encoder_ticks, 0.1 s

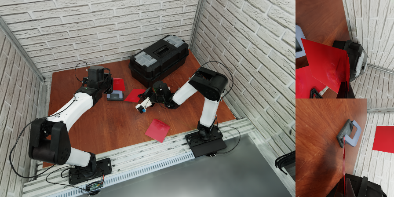R joints 38 98 30 42 -6 -94, 324 -35 84, 64 63 -44, 31 31 90, 2. L joints -28 78 55 -8 -1 -91, 374 108 227, 77 -39 -51, 46 -22 86, 1. Camera -274 96 877, 57 -17 -80, -29 -96 0
2476,3161,2389,2530,1980,982,2,1729,2934,2672,1960,2033,1014,1

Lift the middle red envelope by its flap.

2476,3163,2389,2528,1974,981,0,1729,2934,2672,1960,2032,1014,1
